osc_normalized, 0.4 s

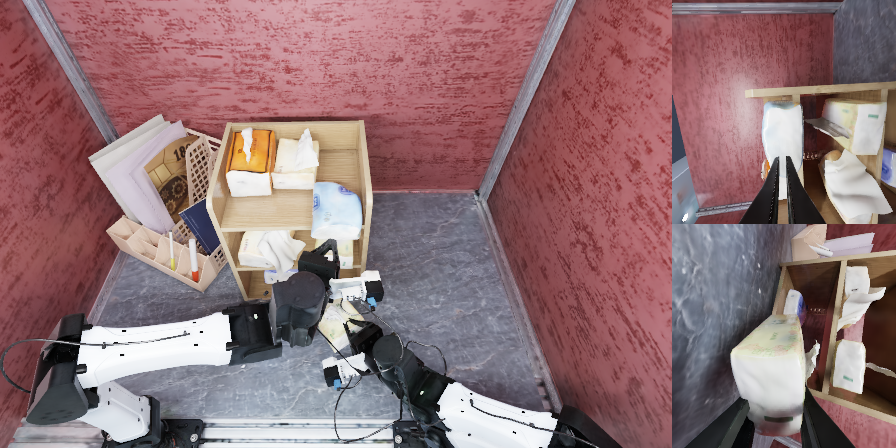R 207 -114 111, 75 55 -36, 29 22 93, 40. L 266 -74 349, 96 -28 -10, -9 5 -99, 8. Camera -139 -87 905, 64 1 -77, 1 -100 0

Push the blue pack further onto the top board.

[0.000, 0.000, 0.000, 0.000, 0.000, 0.000, 0.27, 0.004, 0.001, 0.000, 0.000, 0.000, 0.000, 1.00]
